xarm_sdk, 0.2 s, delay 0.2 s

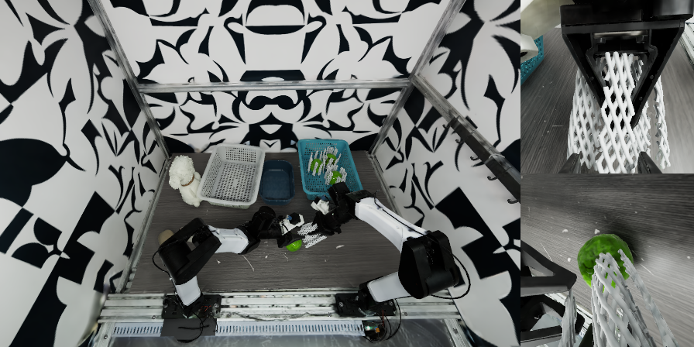R 225 -137 112, -9 58 -81, 4 -81 -58, 20. L 229 -89 110, 13 -93 -35, -99 -14 0, 38. Camera -127 63 907, 63 0 -78, -1 -100 0
right.set_servo_cartesian([224.8, -136.8, 111.9, -144.3, 3.2, 4.8])
right.set_gripper_position(183)
left.set_servo_cartesian([228.6, -89.1, 110.0, -179.9, -69.5, -81.9])
left.set_gripper_position(356)

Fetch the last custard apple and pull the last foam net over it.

right.set_servo_cartesian([224.8, -136.8, 111.9, -144.3, 3.1, 4.8])
right.set_gripper_position(182)
left.set_servo_cartesian([228.8, -89.3, 110.4, -179.9, -69.5, -81.9])
left.set_gripper_position(262)
